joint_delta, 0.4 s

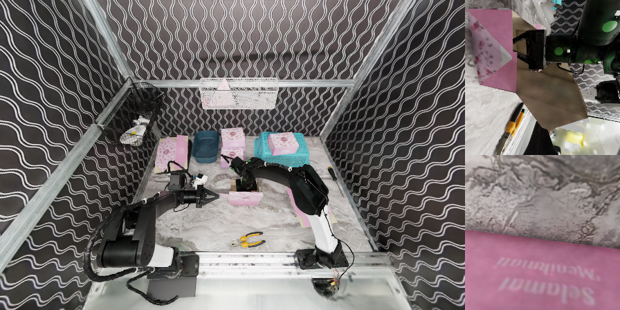R joints 42 127 96 -56 -3 41, 312 -9 15, -1 7 -100, 2 -100 -7, 0. L joints -3 87 34 -10 76 -28, 247 131 127, 7 -97 -22, 3 -22 98, 0. Camera -60 72 799, 63 -3 -78, -5 -100 0

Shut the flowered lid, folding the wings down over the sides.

R501504493499504503500 L450573580491505503500
